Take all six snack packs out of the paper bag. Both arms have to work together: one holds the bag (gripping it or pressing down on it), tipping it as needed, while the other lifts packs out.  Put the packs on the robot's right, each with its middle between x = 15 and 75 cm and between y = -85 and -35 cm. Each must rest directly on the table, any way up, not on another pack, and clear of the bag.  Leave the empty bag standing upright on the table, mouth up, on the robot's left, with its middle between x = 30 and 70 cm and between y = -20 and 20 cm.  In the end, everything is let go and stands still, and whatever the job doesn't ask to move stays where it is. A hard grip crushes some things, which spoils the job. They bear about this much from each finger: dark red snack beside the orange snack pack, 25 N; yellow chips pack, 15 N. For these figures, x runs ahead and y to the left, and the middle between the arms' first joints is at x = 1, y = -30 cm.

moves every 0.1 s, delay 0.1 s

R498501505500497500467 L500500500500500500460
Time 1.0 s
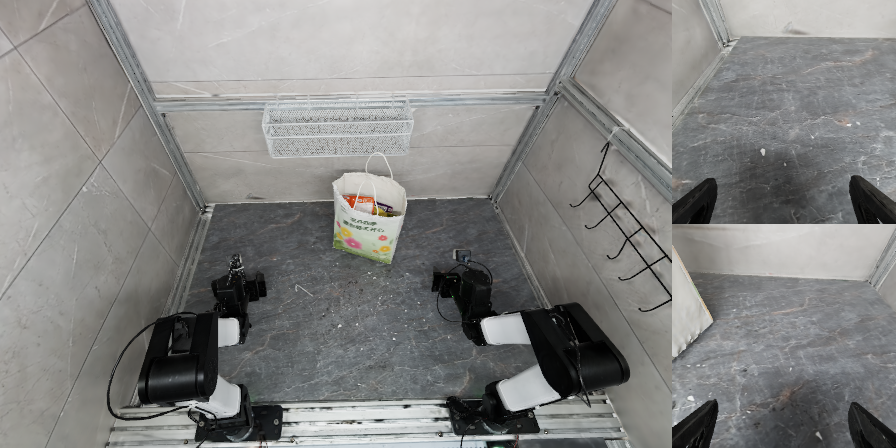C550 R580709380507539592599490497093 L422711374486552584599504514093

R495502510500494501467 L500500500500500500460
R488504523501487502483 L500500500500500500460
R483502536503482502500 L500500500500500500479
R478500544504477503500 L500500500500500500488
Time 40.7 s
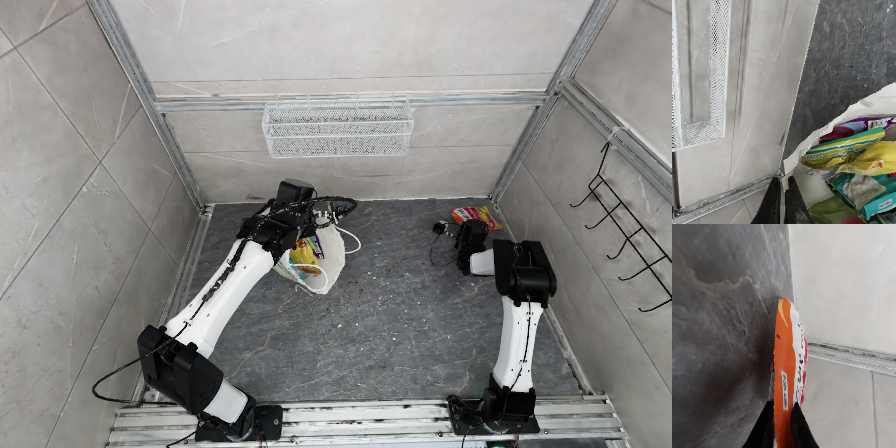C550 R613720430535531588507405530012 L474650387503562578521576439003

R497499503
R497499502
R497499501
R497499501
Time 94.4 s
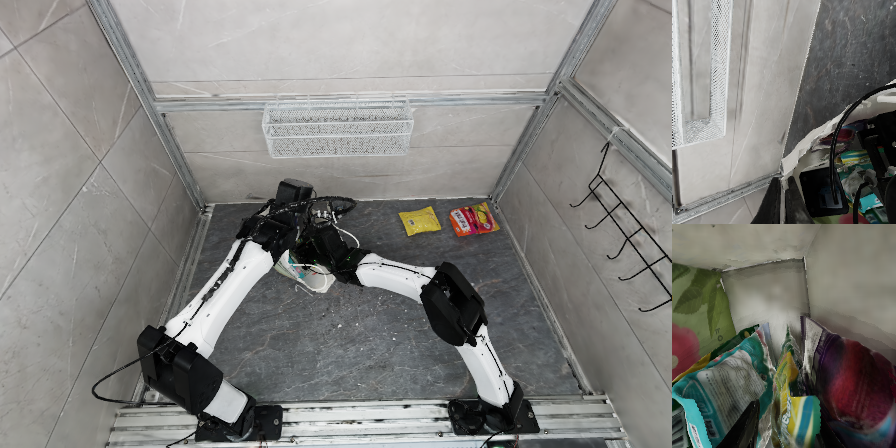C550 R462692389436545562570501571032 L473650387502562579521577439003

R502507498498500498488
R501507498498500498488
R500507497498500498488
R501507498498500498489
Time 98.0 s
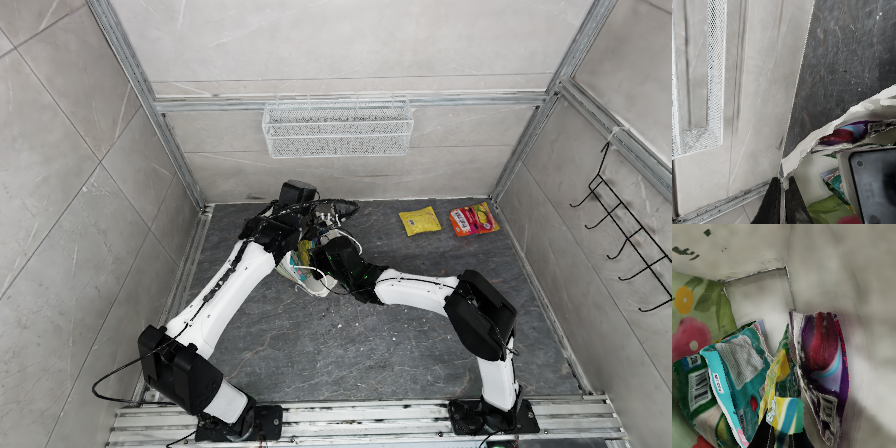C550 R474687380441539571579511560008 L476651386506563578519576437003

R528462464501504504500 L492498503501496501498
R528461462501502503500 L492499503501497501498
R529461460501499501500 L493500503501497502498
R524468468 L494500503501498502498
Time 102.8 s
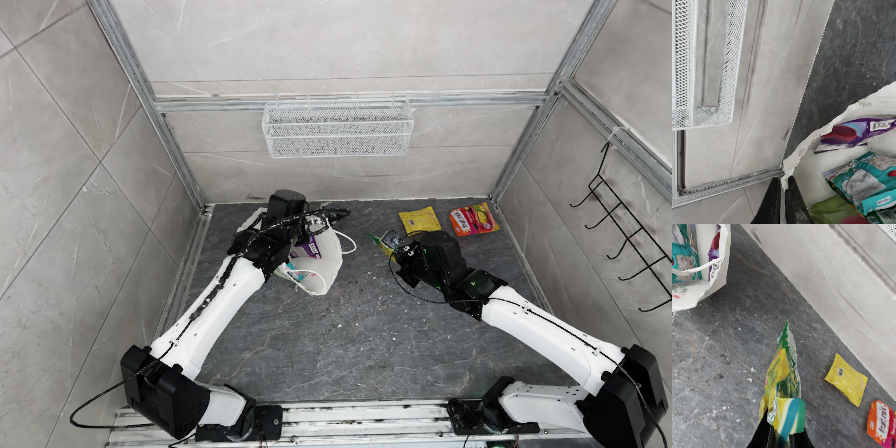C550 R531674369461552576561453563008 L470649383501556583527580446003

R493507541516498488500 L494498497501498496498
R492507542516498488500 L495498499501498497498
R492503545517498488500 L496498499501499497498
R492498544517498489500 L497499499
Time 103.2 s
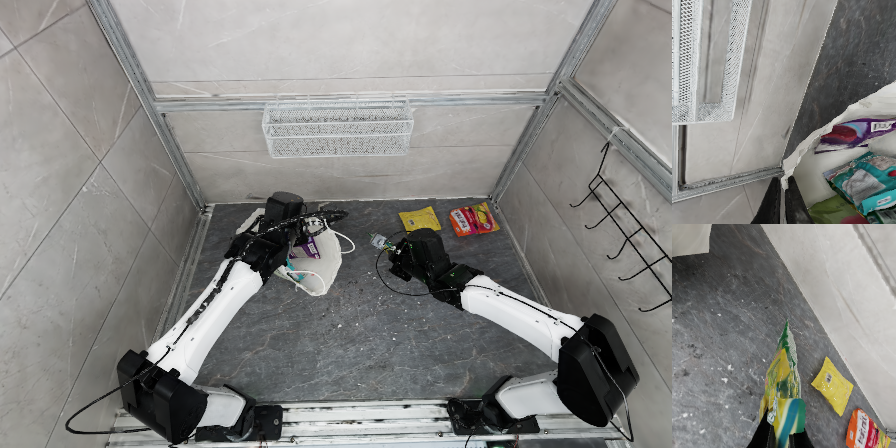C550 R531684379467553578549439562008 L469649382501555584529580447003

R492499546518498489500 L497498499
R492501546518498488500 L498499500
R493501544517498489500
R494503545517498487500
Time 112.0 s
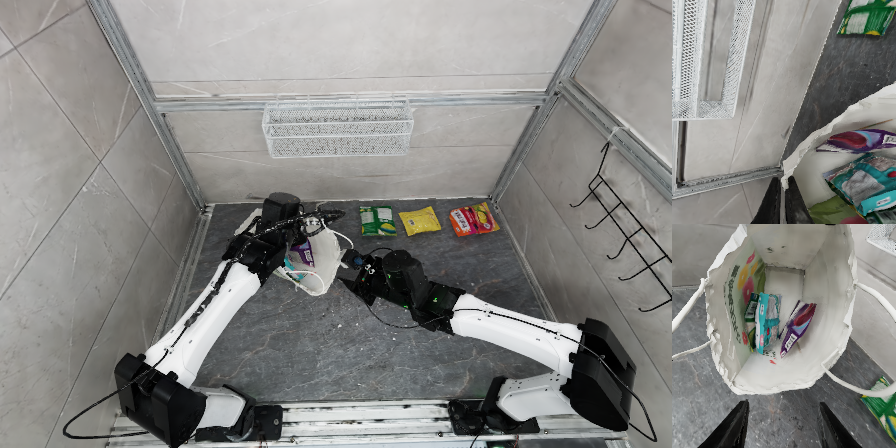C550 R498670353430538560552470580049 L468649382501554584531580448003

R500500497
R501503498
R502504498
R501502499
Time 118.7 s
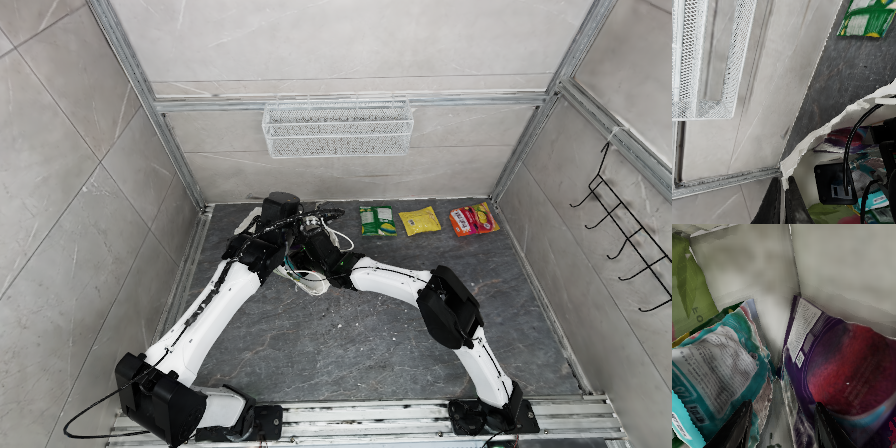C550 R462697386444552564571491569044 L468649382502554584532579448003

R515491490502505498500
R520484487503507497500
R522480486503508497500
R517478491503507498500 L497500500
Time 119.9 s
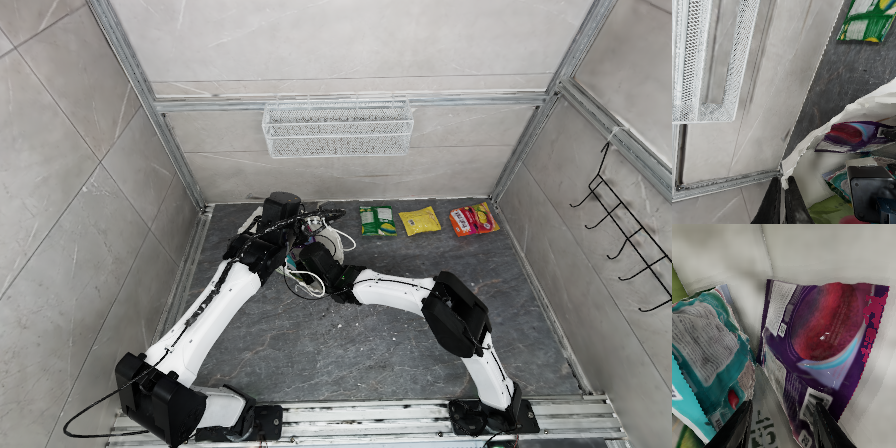C550 R470697384462549579582479553044 L469648382503554584532579448003

R508481511508512502500 L497503499
R507483511507511502500 L497504499
R503486507505507502500 L500502499
R500489504503505502500
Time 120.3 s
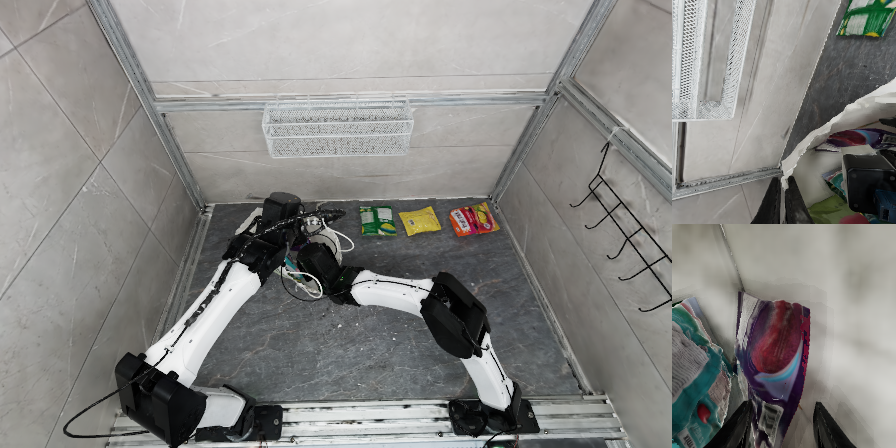C550 R473695387471543585587476542044 L468649382501554584531579448003

R498491502501503502500
R497492501
R497492500
R497492498
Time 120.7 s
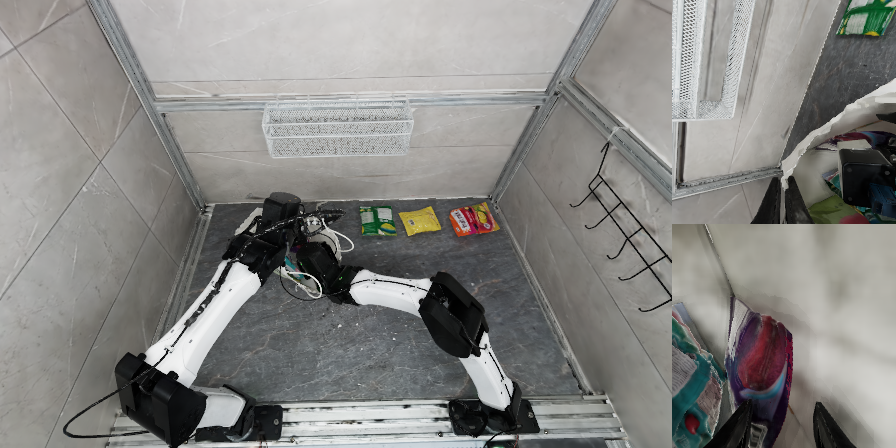C550 R473694388474542587589475539044 L468649382501555584531579448003

R496493498
R496494498
R496494498
R497494499
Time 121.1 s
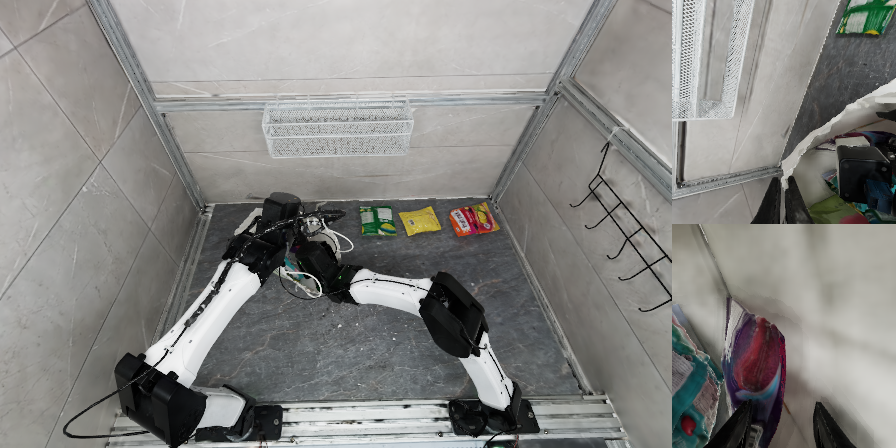C550 R474694388475543587589476538044 L468649382501555584531580448003

R497494500
R498494500
R498495500
R499496500
R499496500
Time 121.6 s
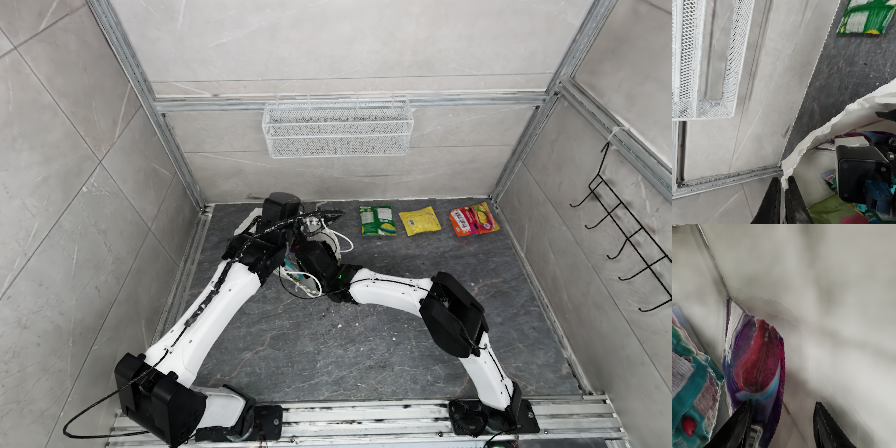C550 R473693388475542587589476538044 L468649382501555584531580448003

R499496500
R499497500
R499497500
R499497500
R499497500
R499498499
R499498499
hold
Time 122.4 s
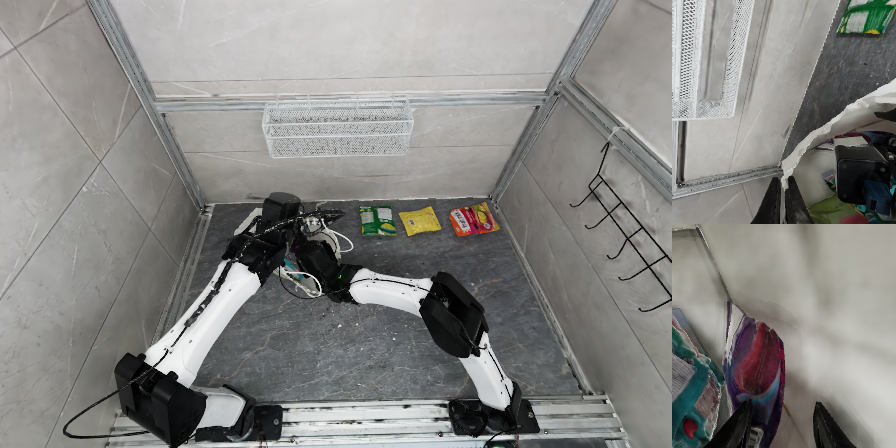C550 R473693388474542587590476538044 L468649382501555584531580448003

hold
R498500500
R497501501499498500500
R492504503498497500500
R488507505497496500500
R485511505496493500500
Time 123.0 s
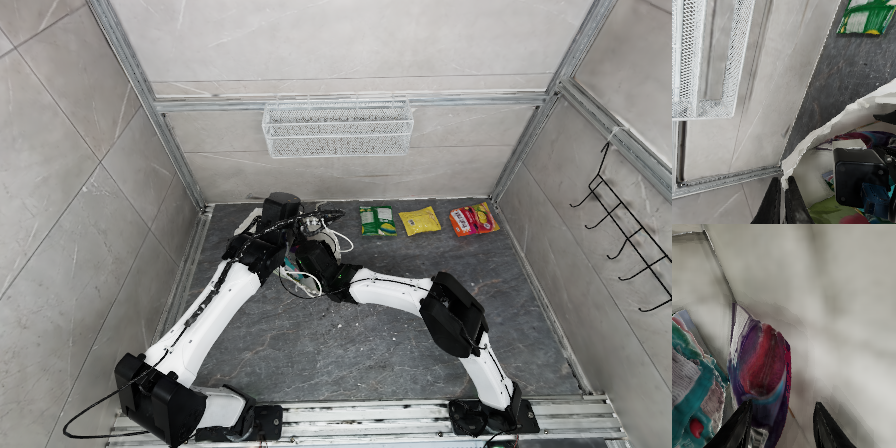C550 R472691388472542586589478540044 L468649382501555584531580448003

R486521504494492498500
R491530502493493496500
R492532502492492496500
R491528500491490496500
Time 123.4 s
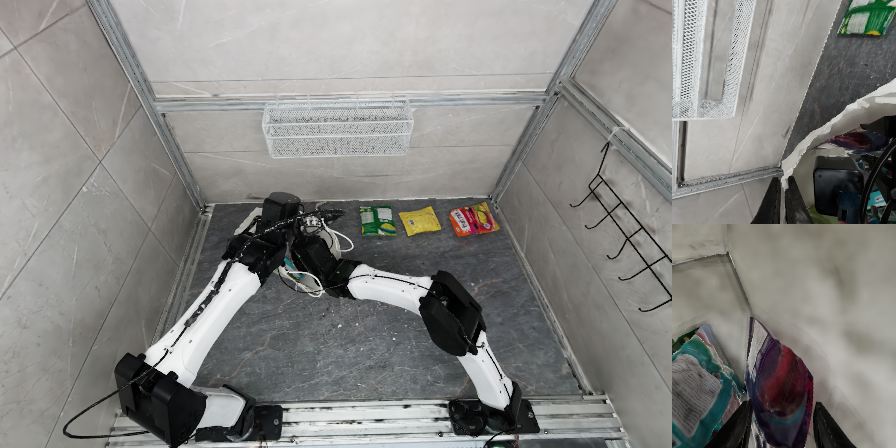C550 R468690389464542583587482546044 L468648382501554584531580448003

R492524500492490497500
R491523499491488497500
R490525497490486497500
R490525496491487497500
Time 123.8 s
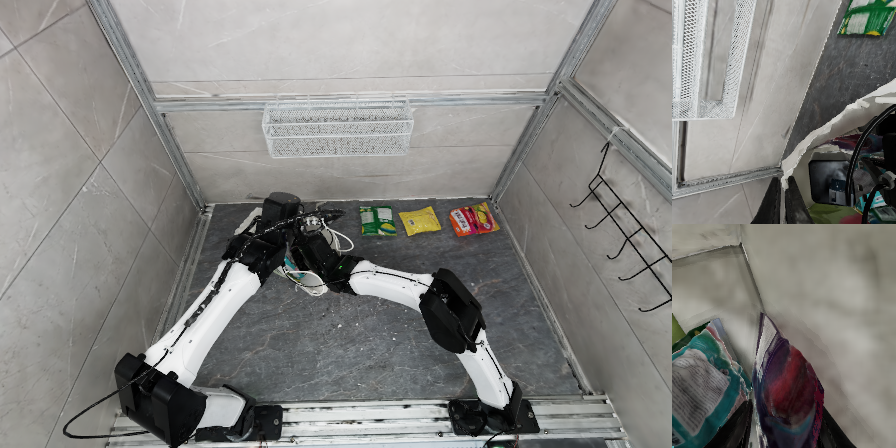C550 R466691389457546578582485555044 L468648382501554584531580448003

R491525496492489497500
R493524496493492497500
R495523497494495497500
R497522498495497496500
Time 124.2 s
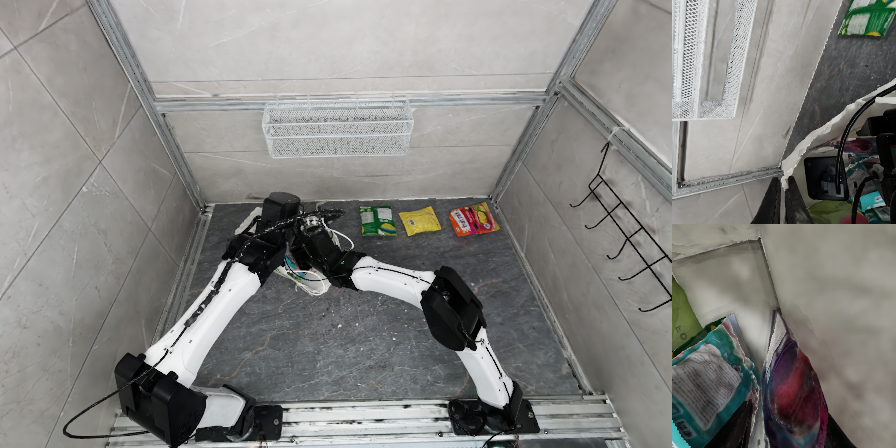C550 R464692388450549571577488562044 L468648382501554584531580448003

R498521499496498496500
R499521500497499496500
R500519499497499497500
R501514499498500497500
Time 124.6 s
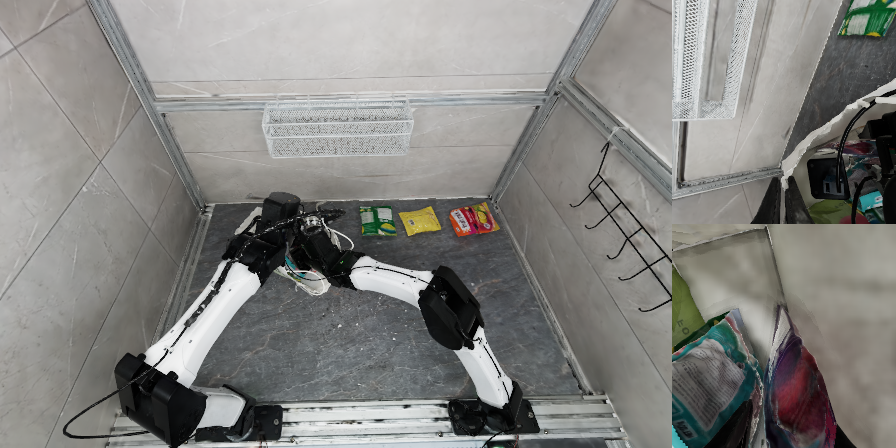C550 R463695388450551569576489564044 L468648382501554584531580448003

R501507499
hold
hold
hold
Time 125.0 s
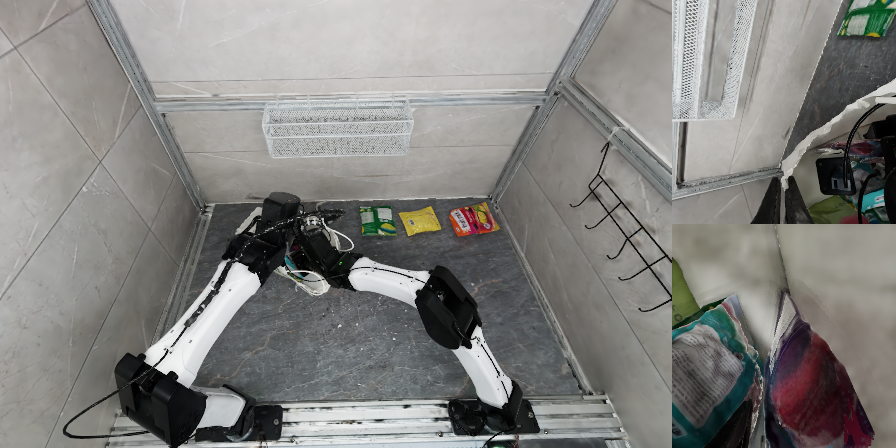C550 R464698388450554568576488564044 L468648382502554584531580448003

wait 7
R500498501500500501495
R500498501500500501495
R500498501500500501494
R499498500500500501494
R499498500500500501494
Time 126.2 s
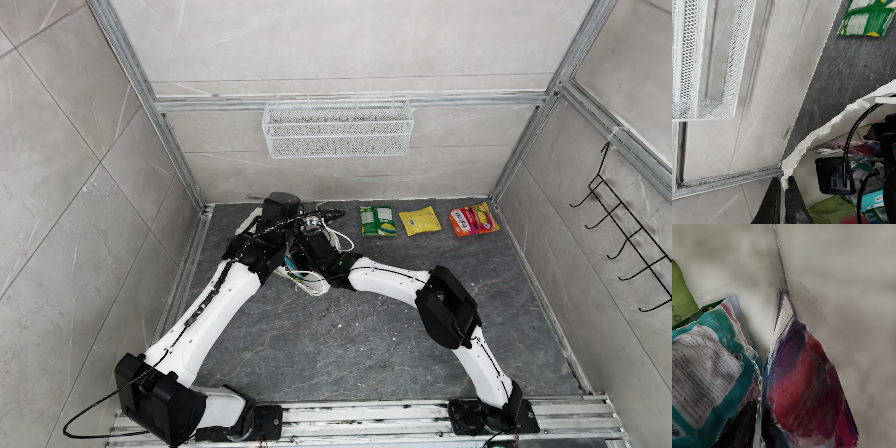C550 R464698388450554568576488564037 L468648382501554584531579448003

R499498500500500501494
R499498500500500501494
R499499500500500500494
R500499500500500500494
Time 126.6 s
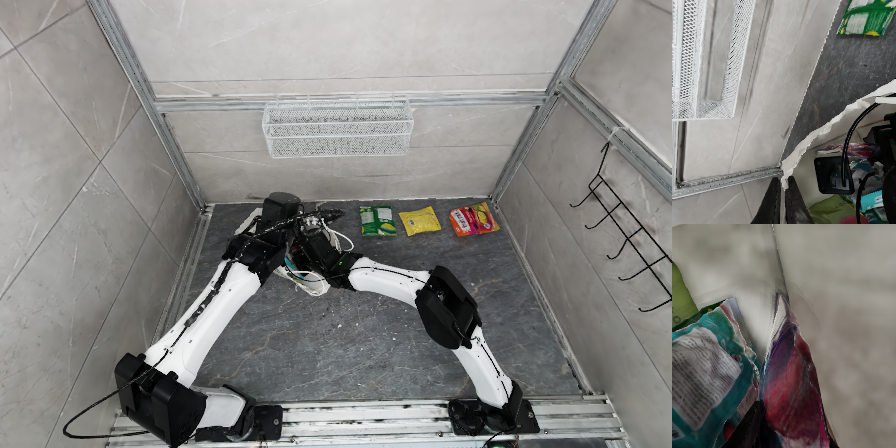C550 R464698388450553568576488564028 L468649382501554584531579448003

R500500500500500500494
R501501500500500500494
R501501500500500500494
R501501500500500499494
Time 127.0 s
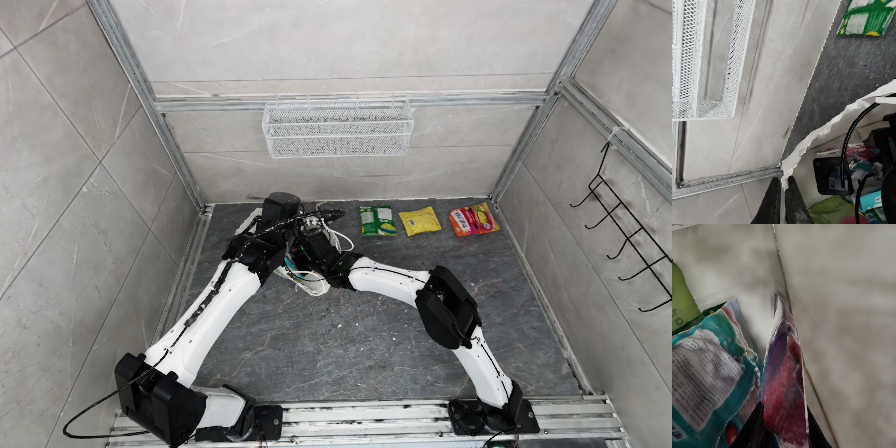C550 R463697388449553568575489565022 L468649382501554584531579448003

R501501500500500499494
R502501500500500499494
R502501500500501499507
hold
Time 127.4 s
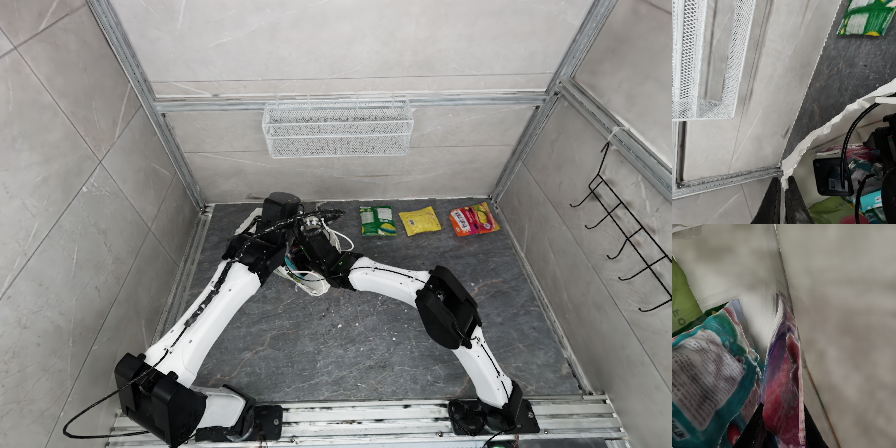C550 R463697388449553568575489565020 L468648382501554584531579448003

R502501500
R502501500
R502501500
R502501500
R502501501
R502501501
R502501501
R502501500
R502501500
R502502500
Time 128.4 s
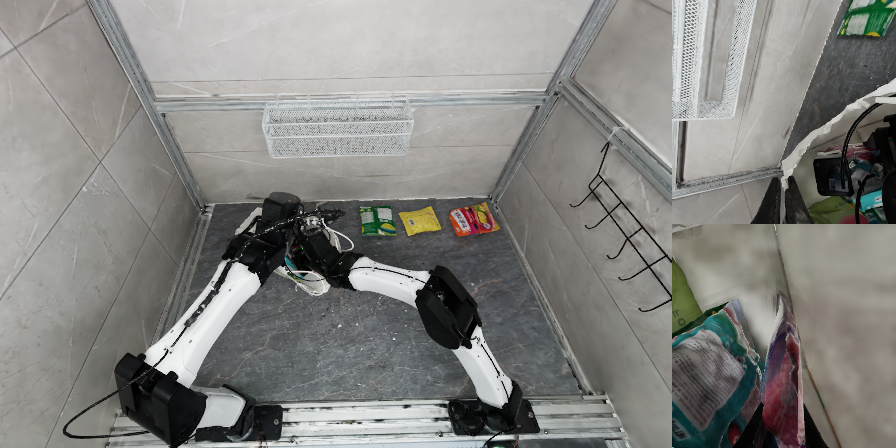C550 R463697388450553568575488565020 L468648382501554584531580448003

hold
R501502500
hold
R502499497500500501500
R503497495501500503500
R507491490503502506500
R510485485504503510500
R512478481505503513500
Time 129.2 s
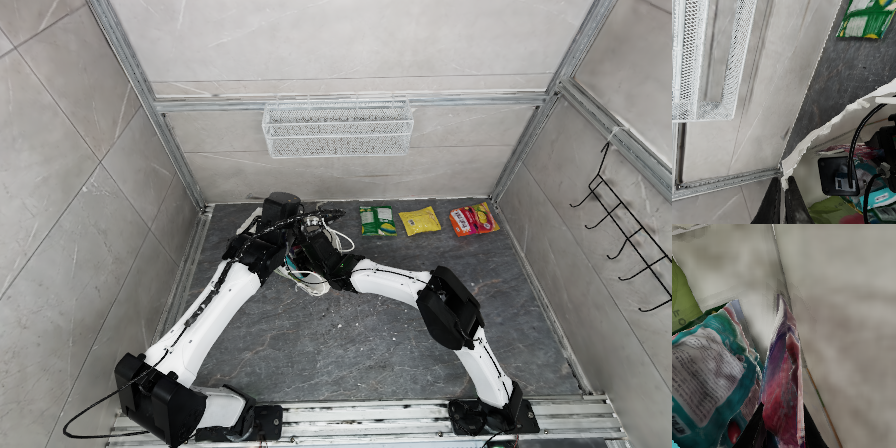C550 R465697387450551570577489563020 L469648382503554584531579448003

R511472477506503515500 L496501501
R510468472506501515500 L495501501
R509466469506500515500 L496501501
R513465467504499513500 L495501501
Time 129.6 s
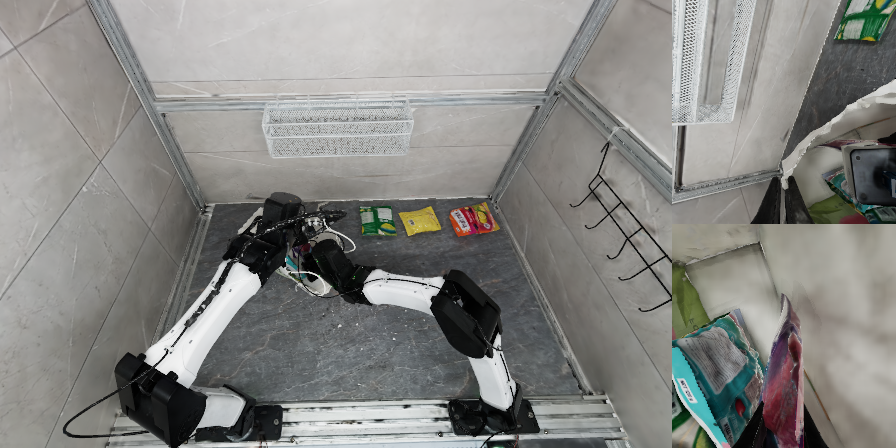C550 R471692382449542575581494558020 L469648382503554584531579447003

R516463467504498512500 L495501501
R519461468503497510500 L496501501
R519461467503495508500 L496501500
R519460465503492506500 L497501500
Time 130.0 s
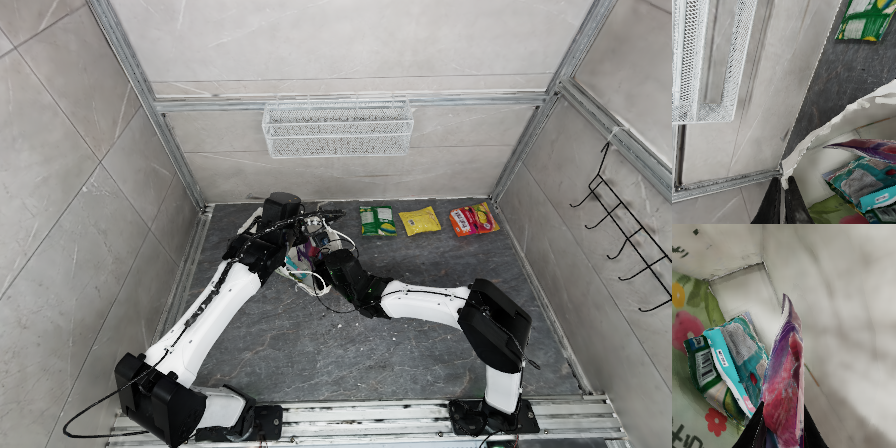C550 R479684372447536576582498558020 L469648382503554584532579448003

R519461463503490504500 L498501500
R513467469503490503500
R512468468503488502500 L502501499
R511465466503486502500 L505502497
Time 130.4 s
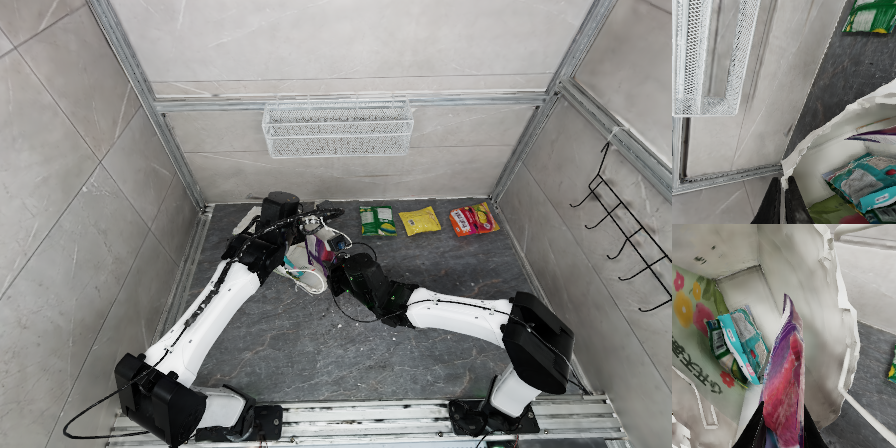C550 R487678365445537575580497560020 L467648382499553585532580450003

R513463465503485502500 L506503497498503499498
R515461463503485502500 L506503497498502500498
R515461463503486502500 L506503497498502500498
R515464464503487502500 L505503497
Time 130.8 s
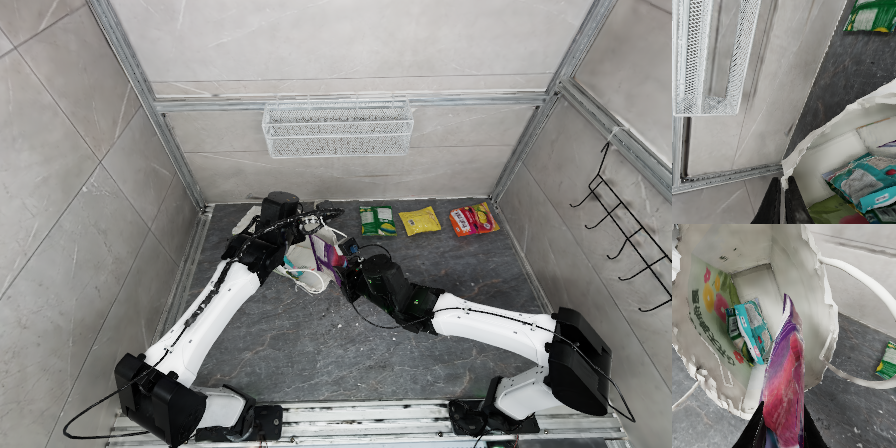C550 R495672357442539571575494566020 L467648383499553585532580450003

R516465464503488503500 L503503498
R517466463503489504500 L503503498
R517468464502490504500 L503502499
R518468464502492505500 L502501499
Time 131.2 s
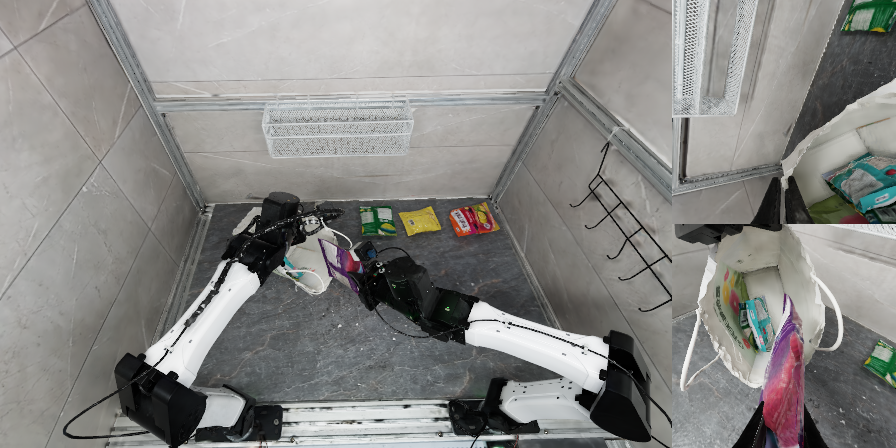C550 R504664348439541568572491569020 L467648382500554584532580449003

R520467465502493505500
R519471468502494505500
R526474476503495503500
R532477484503496501500
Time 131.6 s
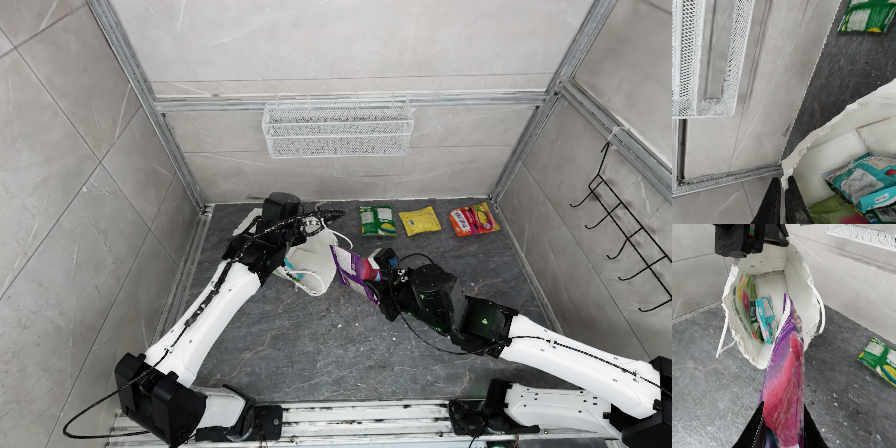C550 R512657339437540566569491572020 L467649382500555584531580448003

R529481490503497501500
R530486498504497499500
R529490504505496497500
R532493508506495495500
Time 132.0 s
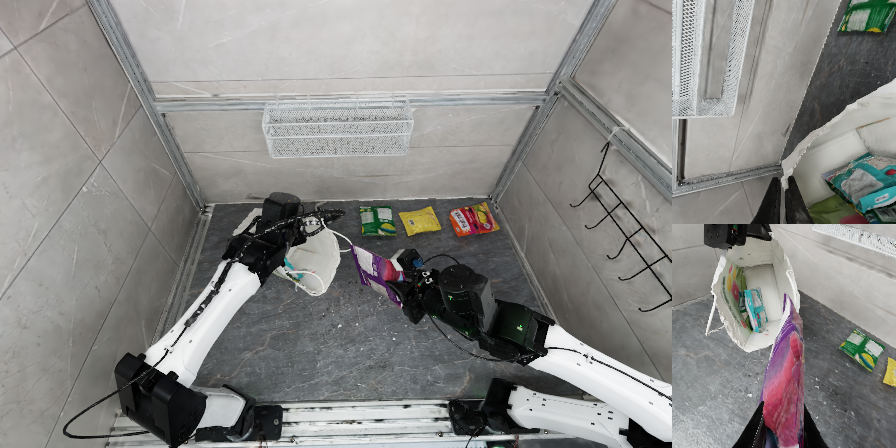C550 R524655339441543569571486569020 L467649382500555584531580448003

R531497508507495493500
R528501507508493492500
R525506506509492491500
R513501503508491494500
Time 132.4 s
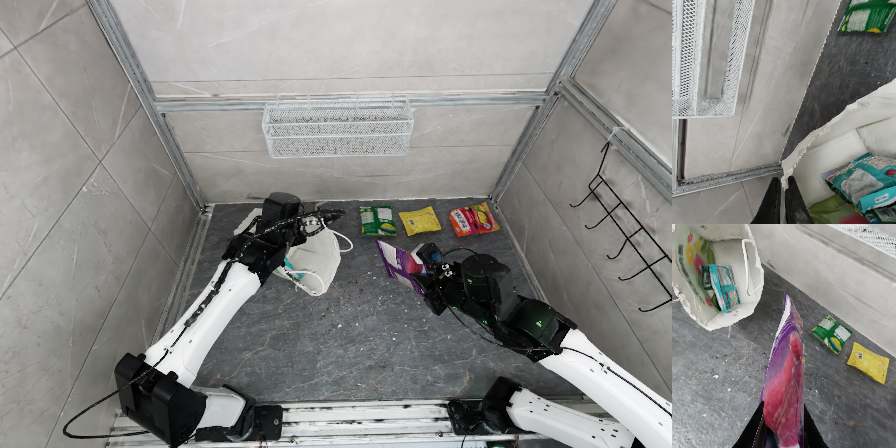C550 R539659345451548573572475565020 L467649382500555584531580448003

R511500504509491494500
R514499507510492494500
R521503510511493492500
R514498508510494495500
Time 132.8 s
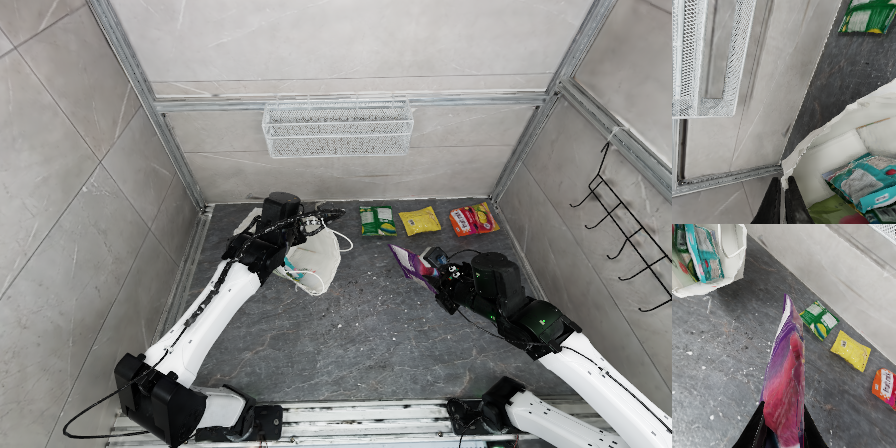C550 R549665348458553574568464564020 L467648382500554584531580448003

R511497508511492494500
R513497510512492493500
R520502514512493491500
R512495512512493495500
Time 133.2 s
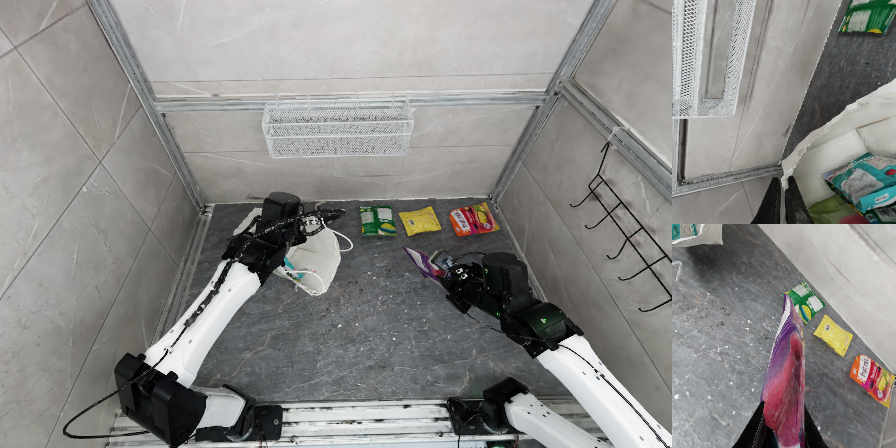C550 R559672351467557575564454562020 L467648382500554584531580448003

R510493514514492494500
R512493516515492493500
R518497519516492491500
R512492517515493494500
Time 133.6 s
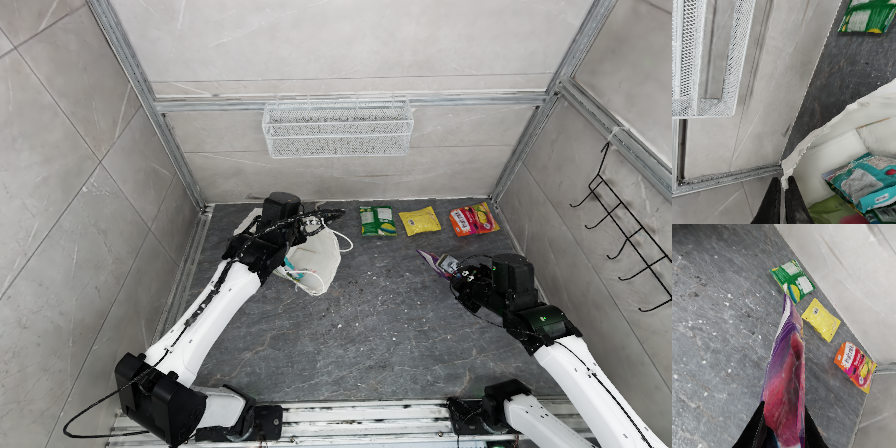C550 R569678354476559577559446560020 L467649382500555584531580448003

R510492518515492493500
R513492521516492492500
R519498524516492490500
R514495520515493492500
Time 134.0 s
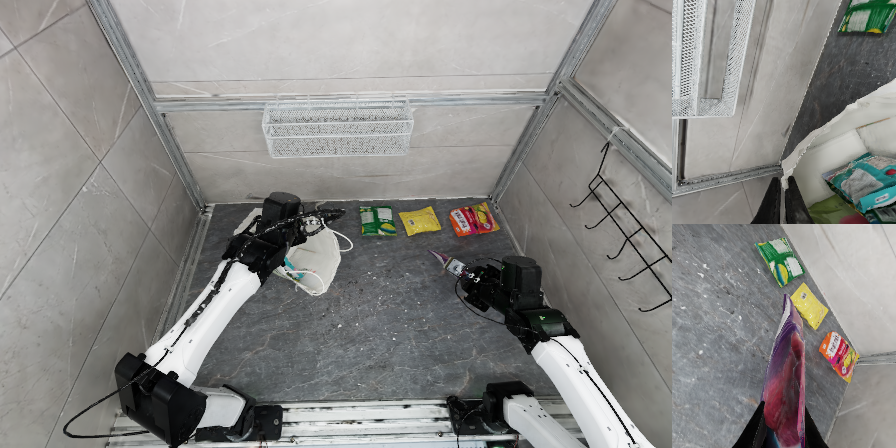C550 R578683358483558580553437557020 L467649382500555584531580448003

R512493521515492491500
R514491524517492490500
R521495527517493488500
R515493523516493490500
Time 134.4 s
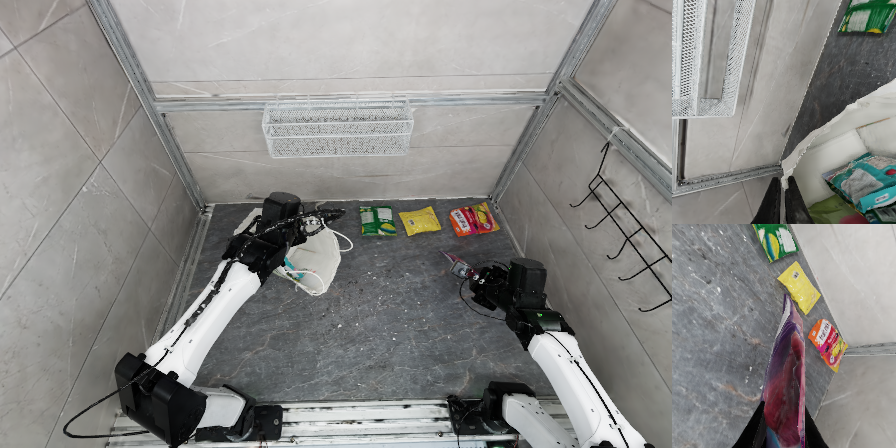C550 R587689361491557582545430554020 L467649382500555584531580448003

R515491523516492489500
R517488526518492488500
R525493528518493487500
R517491524517493489500
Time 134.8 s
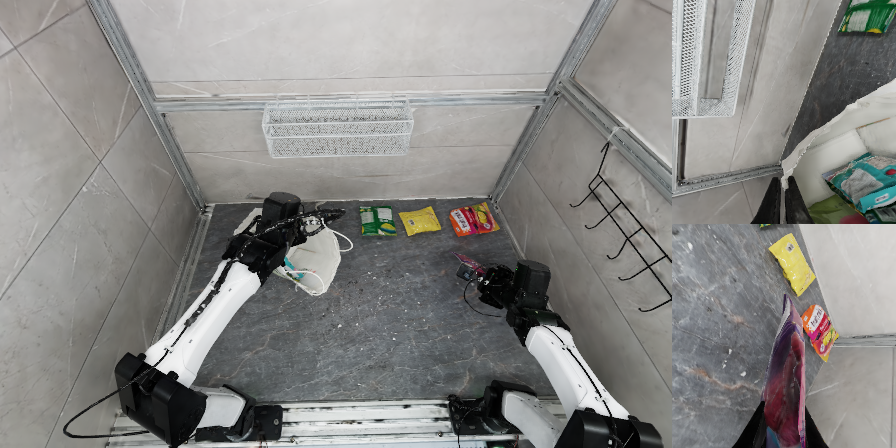C550 R597695365498555583537423552020 L467649382500555584531580448003

R516488524517492488500
R518486527519492486500
R525490529519493485500
R519489524517494487500
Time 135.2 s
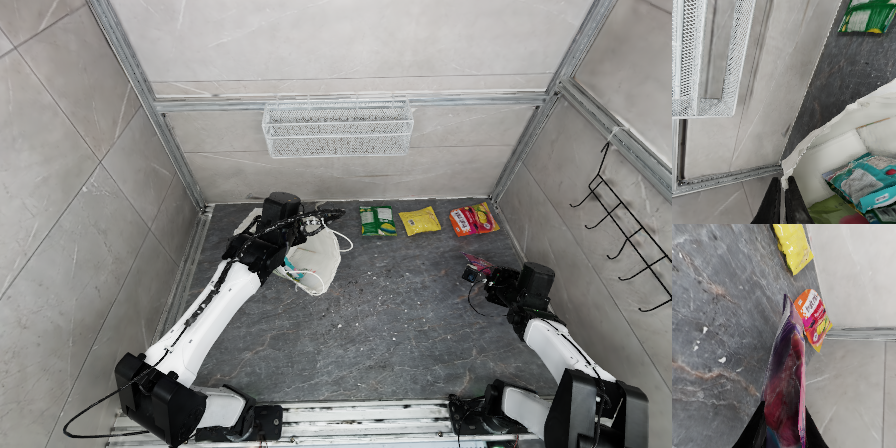C550 R606701370505552585529418549020 L467649382500555584531580448003

R518486525518493486500
R521483528520493484500
R528489529520494483500
R519485523517494486500
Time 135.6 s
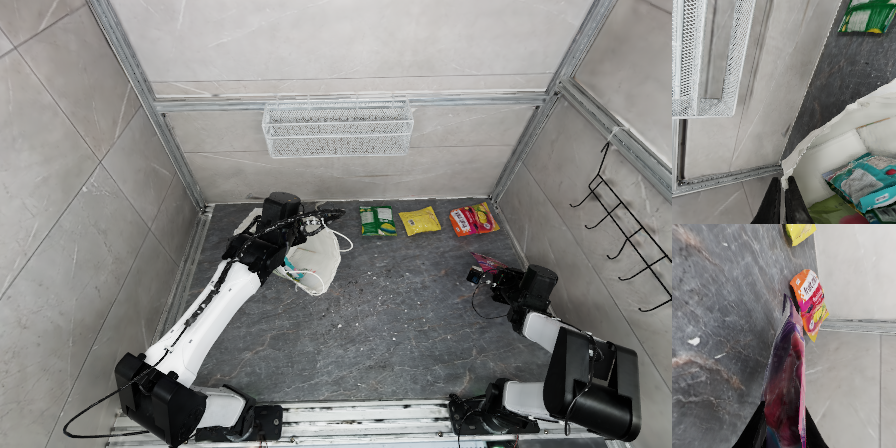C550 R617709375513548587519413545020 L467649382500555584531580448003

R514485524518493486500
R512484527519492486500
R511489525517493488500
R506491522515493490500
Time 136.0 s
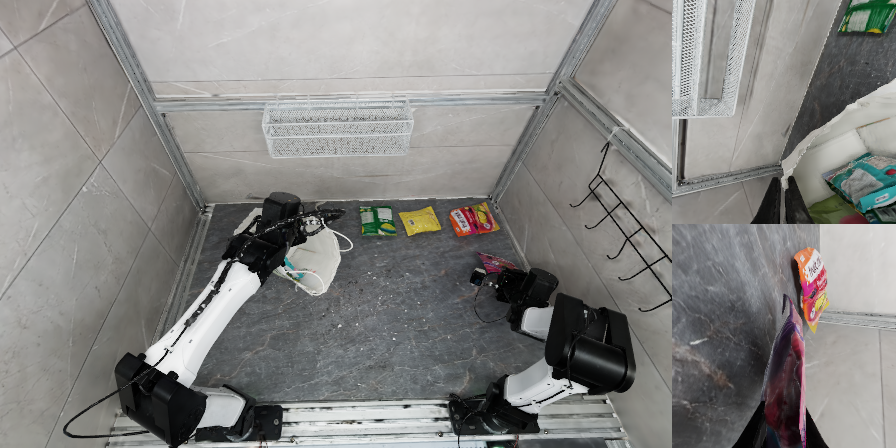C550 R623715378516544588511410542020 L467649382500555584531580448003

R501485522515493492500
R498488521514494494500
R497486518512494496500
R496488515511494497500
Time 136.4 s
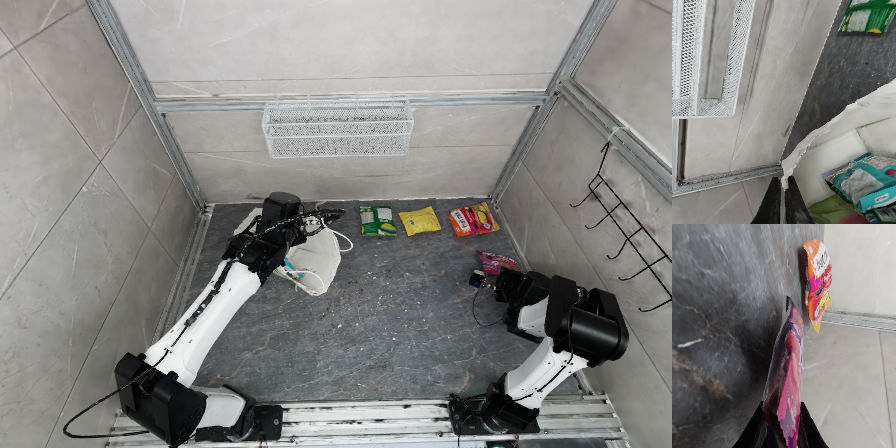C550 R625719382518539590506408539020 L467649382500555584531580448003

R496488512510495497500
R495490512509495498500
R494491511509495498500
R495493510508495499500
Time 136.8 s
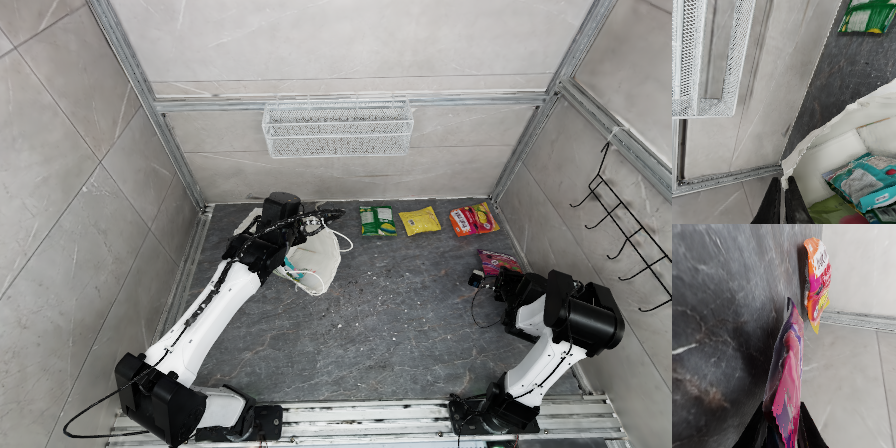C550 R626720383518536591505407536020 L467649382500555584531580448003

R494494509507495499500
R493495508506495499500
R493494507506495500500
R493493506505495500500
